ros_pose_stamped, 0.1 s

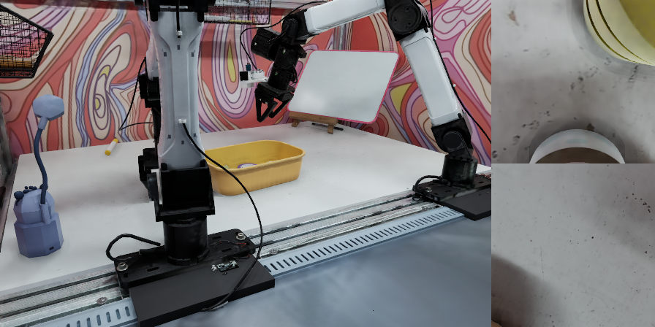R 411 -65 118, 30 17 -94, 50 -87 0, 58. L 261 254 14, 29 -5 -96, -19 -98 0, 72. Camera -461 437 320, 85 -42 -32, -45 -89 0
right_pose: {position: {x: 0.4115, y: -0.0645, z: 0.1184}, orientation: {x: -0.952, y: -0.253, z: -0.168, w: 0.044}}
right_gripper: {position: 0.0575}
left_pose: {position: {x: 0.2615, y: 0.2538, z: 0.0141}, orientation: {x: 0.984, y: -0.094, z: 0.148, w: 0.014}}
left_gripper: {position: 0.0721}

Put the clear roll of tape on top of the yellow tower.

right_pose: {position: {x: 0.4113, y: -0.0645, z: 0.1184}, orientation: {x: -0.952, y: -0.254, z: -0.168, w: 0.044}}
right_gripper: {position: 0.0563}
left_pose: {position: {x: 0.2615, y: 0.2515, z: 0.0088}, orientation: {x: 0.982, y: -0.102, z: 0.158, w: 0.018}}
left_gripper: {position: 0.0373}
